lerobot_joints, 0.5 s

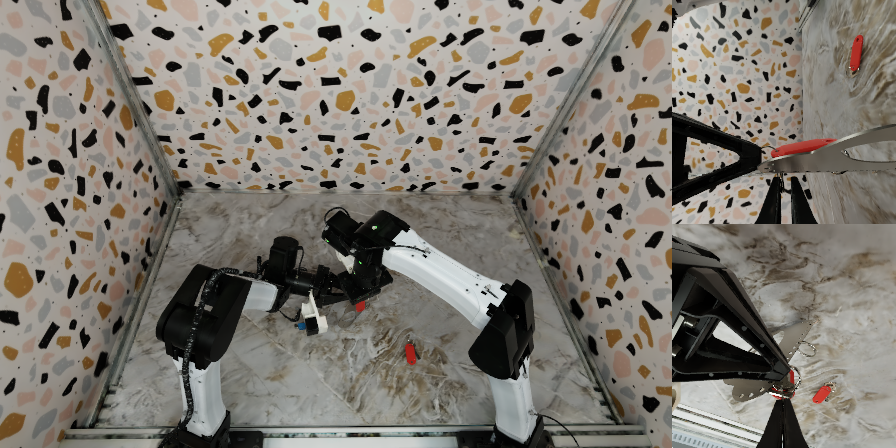R joints 48 119 117 -84 2 21, 278 -2 156, 8 2 -100, 45 -89 2, 2. L joints -21 111 50 33 79 119, 297 18 127, -18 -98 -9, 4 8 -100, 8. Camera -115 75 875, 64 -2 -77, -1 -100 2
{"right_j1.pos": 48.0, "right_j2.pos": 119.0, "right_j3.pos": 116.9, "right_j4.pos": -84.0, "right_j5.pos": 2.4, "right_j6.pos": 21.3, "right_grip.pos": 2, "left_j1.pos": -21.2, "left_j2.pos": 110.6, "left_j3.pos": 49.7, "left_j4.pos": 32.9, "left_j5.pos": 79.0, "left_j6.pos": 118.8, "left_grip.pos": 8}

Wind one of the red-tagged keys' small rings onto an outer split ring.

{"right_j1.pos": 48.1, "right_j2.pos": 119.0, "right_j3.pos": 116.9, "right_j4.pos": -84.1, "right_j5.pos": 2.7, "right_j6.pos": 21.6, "right_grip.pos": 0, "left_j1.pos": -21.1, "left_j2.pos": 110.7, "left_j3.pos": 50.3, "left_j4.pos": 32.8, "left_j5.pos": 79.1, "left_j6.pos": 118.7, "left_grip.pos": 8}
